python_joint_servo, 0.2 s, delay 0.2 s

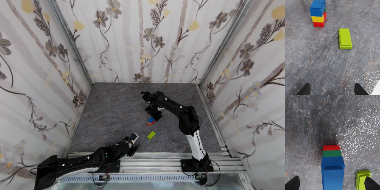R joints 39 127 112 -77 0 91, 326 -33 78, -4 -3 -100, -78 -62 5, 86. L joints -68 36 4 -3 -20 -14, 136 102 61, 58 -61 -54, -72 -69 0, 60. Camera -125 67 899, 63 -2 -77, -1 -100 1
right.servo_j([0.688, 2.216, 1.955, -1.341, 0.002, 1.586])
right.gripper.move(0.086)
left.servo_j([-1.192, 0.633, 0.069, -0.048, -0.341, -0.247])
left.gripper.move(0.060)

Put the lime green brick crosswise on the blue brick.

right.servo_j([0.732, 2.082, 1.916, -1.406, 0.000, 1.371])
right.gripper.move(0.087)
